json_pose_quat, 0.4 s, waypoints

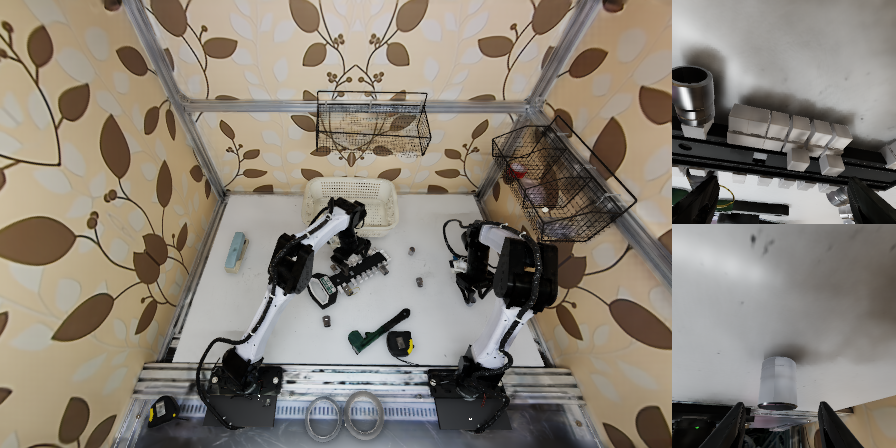R 240 -389 42, -44 -13 -89, 31 -95 -1, 48. L 360 -7 46, -23 -22 -95, 73 -68 -3, 89. Camera -137 43 890, 62 2 -78, 1 -100 -1
{"right": {"position": [0.240, -0.389, 0.042], "rotation": [0.031, 0.959, 0.154, -0.235], "gripper": 0.048}, "left": {"position": [0.360, -0.007, 0.046], "rotation": [0.053, 0.903, 0.398, -0.153], "gripper": 0.089}}

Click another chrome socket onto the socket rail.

{"right": {"position": [0.239, -0.388, 0.037], "rotation": [0.035, 0.961, 0.148, -0.232], "gripper": 0.047}, "left": {"position": [0.355, -0.011, 0.027], "rotation": [0.048, 0.906, 0.391, -0.153], "gripper": 0.090}}
